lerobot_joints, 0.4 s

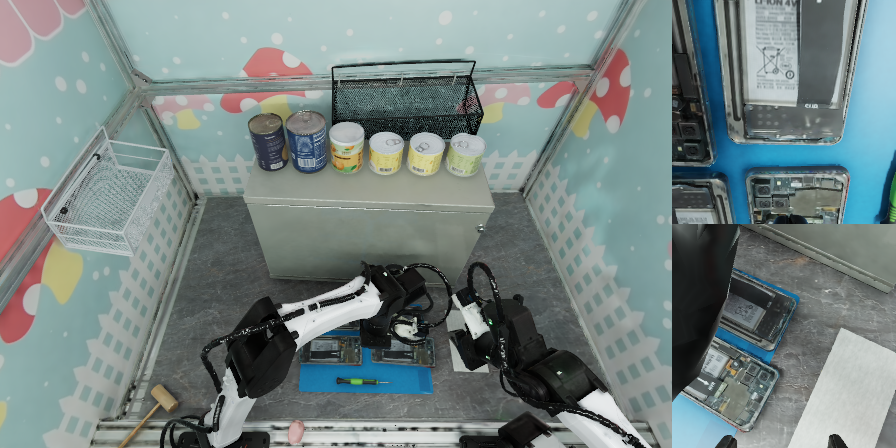R joints 27 41 39 -47 1 1, 206 -208 165, 59 27 -76, 42 -91 0, 40. L joints -58 120 101 -71 -2 37, 225 -24 80, 1 4 -100, -100 6 0, 0. Camera -91 35 908, 62 3 -78, 2 -100 -3
{"right_j1.pos": 26.8, "right_j2.pos": 41.1, "right_j3.pos": 39.0, "right_j4.pos": -47.0, "right_j5.pos": 1.0, "right_j6.pos": 0.9, "right_grip.pos": 43, "left_j1.pos": -57.7, "left_j2.pos": 120.3, "left_j3.pos": 100.5, "left_j4.pos": -71.4, "left_j5.pos": -2.4, "left_j6.pos": 37.3, "left_grip.pos": 0}

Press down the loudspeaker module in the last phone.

{"right_j1.pos": 26.8, "right_j2.pos": 41.1, "right_j3.pos": 39.0, "right_j4.pos": -47.0, "right_j5.pos": 1.0, "right_j6.pos": 0.9, "right_grip.pos": 43, "left_j1.pos": -61.2, "left_j2.pos": 123.3, "left_j3.pos": 96.7, "left_j4.pos": -65.7, "left_j5.pos": -8.3, "left_j6.pos": 33.5, "left_grip.pos": 1}
